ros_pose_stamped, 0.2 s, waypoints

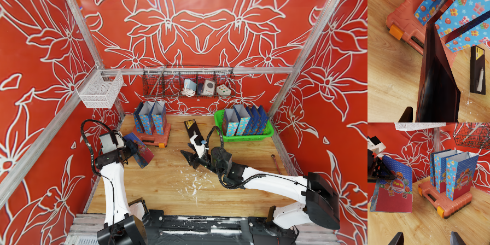R 239 101 273, 57 81 -14, 81 -59 -8, 50. L 264 372 221, 71 -6 -70, 41 -77 48, 30. Camera -151 72 881, 67 6 -74, 7 -100 -2
right_pose: {position: {x: 0.2391, y: 0.1009, z: 0.2734}, orientation: {x: -0.683, y: -0.319, z: -0.572, w: 0.324}}
right_gripper: {position: 0.0496}
left_pose: {position: {x: 0.2640, y: 0.3717, z: 0.2208}, orientation: {x: 0.873, y: 0.299, z: 0.354, w: 0.153}}
left_gripper: {position: 0.0304}

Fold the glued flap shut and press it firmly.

right_pose: {position: {x: 0.2404, y: 0.0999, z: 0.2732}, orientation: {x: -0.684, y: -0.317, z: -0.573, w: 0.322}}
right_gripper: {position: 0.0499}
left_pose: {position: {x: 0.2762, y: 0.3974, z: 0.2323}, orientation: {x: 0.855, y: 0.197, z: 0.466, w: 0.112}}
left_gripper: {position: 0.0266}
